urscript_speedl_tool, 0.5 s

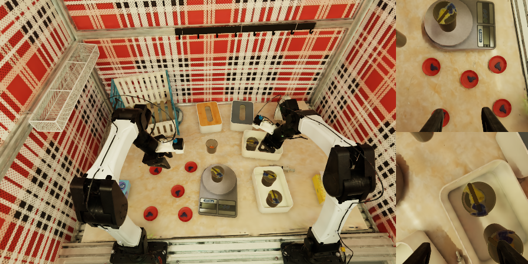R 269 765 536, -39 89 22, 57 5 82, 71. L -128 669 396, 49 87 -7, -11 -1 -99, 40. Camera 885, -2 79 62, 100 3 0

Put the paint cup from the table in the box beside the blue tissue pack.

speedl(in_tool([0.000, 0.001, -0.001, -0.01, -0.01, 0.01]), a=5) # right
rq_move(42) # right
speedl(in_tool([0.000, 0.000, 0.000, 0.00, 0.00, 0.00]), a=5) # left
rq_move(138) # left
